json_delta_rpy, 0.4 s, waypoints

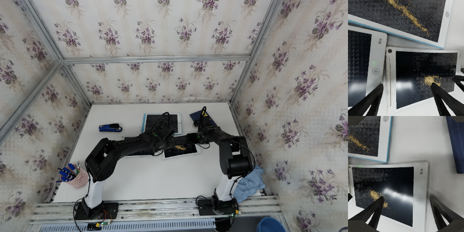R 372 -218 28, 30 33 -90, 17 -94 -29, 90. L 342 -39 40, 39 -20 -90, 16 -95 28, 90. Camera -125 -70 894, 63 -3 -77, -3 -100 1

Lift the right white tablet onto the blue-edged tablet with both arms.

{"right": {"position": {"x": -5.6, "y": -8.4, "z": 0.0}, "rotation": {"roll": 0.6, "pitch": -0.5, "yaw": -1.5}}, "left": {"position": {"x": -1.8, "y": 0.5, "z": -8.3}, "rotation": {"roll": 0.4, "pitch": -1.1, "yaw": 0.0}}}
